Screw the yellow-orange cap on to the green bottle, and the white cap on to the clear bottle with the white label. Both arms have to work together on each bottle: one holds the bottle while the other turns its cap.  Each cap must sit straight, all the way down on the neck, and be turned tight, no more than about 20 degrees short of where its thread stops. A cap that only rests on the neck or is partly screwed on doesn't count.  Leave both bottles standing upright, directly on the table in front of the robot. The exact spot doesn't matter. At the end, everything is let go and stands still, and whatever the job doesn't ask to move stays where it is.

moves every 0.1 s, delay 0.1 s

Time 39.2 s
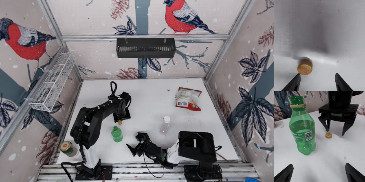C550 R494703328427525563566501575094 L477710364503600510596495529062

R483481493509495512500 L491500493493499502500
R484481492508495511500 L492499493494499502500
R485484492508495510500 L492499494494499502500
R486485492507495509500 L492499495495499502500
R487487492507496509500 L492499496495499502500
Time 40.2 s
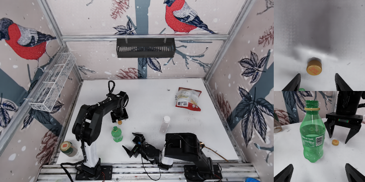C550 R488703327422513561561497579094 L473712363501600500595499532061

R496488494502498505500 L498497498
R497490495502498505500 L498497499
R498493498501499503500 L498499499
R499496499 L498499499
R499497500
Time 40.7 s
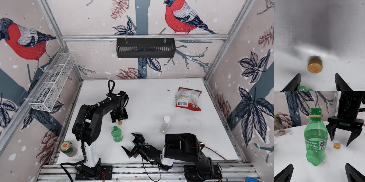C550 R487701326420509560560498580094 L473711362501600498595500532061

hold
hold
hold
hold
hold
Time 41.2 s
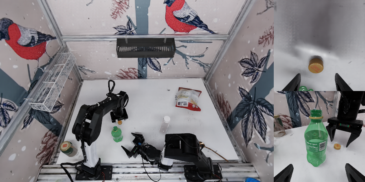C550 R487700326420508560560499580094 L473711362500600498595501532061

hold
R491504504501500501500
R481507508
R472513516502500502500
R469517521502500501500
R472518524502500501500 L499504500
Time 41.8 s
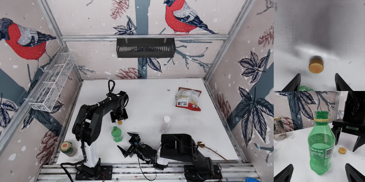C550 R479701327419504559559500581094 L473711362500600498595501532061

R475515526 L496508500
R482512521501501499494 L496511500
R487512516501501498494 L496514499
R493513510500500496490 L496515499
R497514509499501495493 L498516499
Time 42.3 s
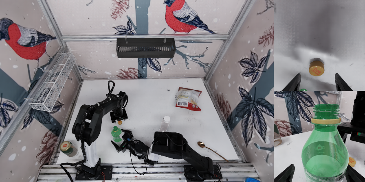C550 R469703334419499559559501581088 L472712363500600499595500532061

R500514508499501495490 L497516498
R501513508499501496493 L498515498
R502512507499501497500 L498513498
R503512507499501496500 L498512498
R503512507499502496500 L497510497
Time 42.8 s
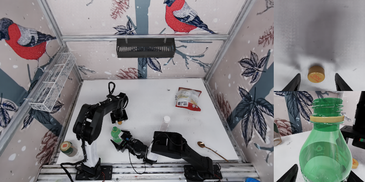C550 R468703334419500558558500581078 L472715363500600500595500532061

R503511507499502497500 L497509497
R503510506500501497500 L497508497
R503507504 L497508497
R501503502500501499460 L497508497498499501460
R500500500500500500460 L498507497499499501460
